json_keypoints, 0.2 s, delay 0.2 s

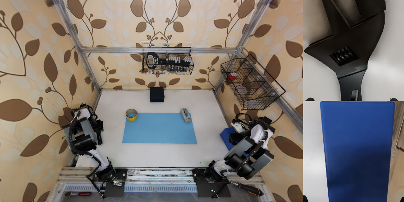R 182 -498 111, 21 -9 -97, 15 -98 12, 92. L 267 443 53, 0 0 -100, 32 -95 0, 71. Camera -145 50 881, 64 0 -76, 0 -100 0
{"right": {"points": [157.4, -487.6, 227.6, 173.9, -443.0, 104.1, 190.5, -552.6, 117.2]}, "left": {"points": [267.0, 443.9, 172.9, 281.5, 400.3, 53.1, 252.3, 486.4, 52.7]}}

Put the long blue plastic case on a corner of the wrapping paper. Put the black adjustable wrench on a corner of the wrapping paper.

{"right": {"points": [158.5, -488.5, 186.0, 171.4, -442.8, 62.2, 187.2, -554.0, 74.4]}, "left": {"points": [267.0, 443.0, 132.9, 280.9, 399.3, 12.8, 250.5, 486.1, 13.0]}}
